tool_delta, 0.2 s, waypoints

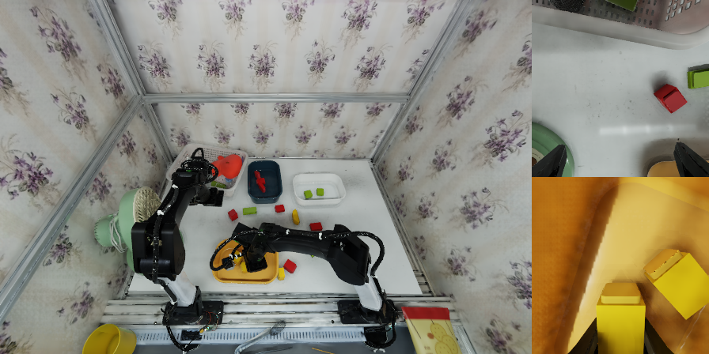R -52 854 275, -26 96 -8, -32 -1 95, 31. L -227 749 489, 1 97 26, 100 0 -4, 89. Camera 889, 1 77 64, 100 -1 0

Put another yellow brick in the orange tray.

R493496506502499500469 L500500500500500500500
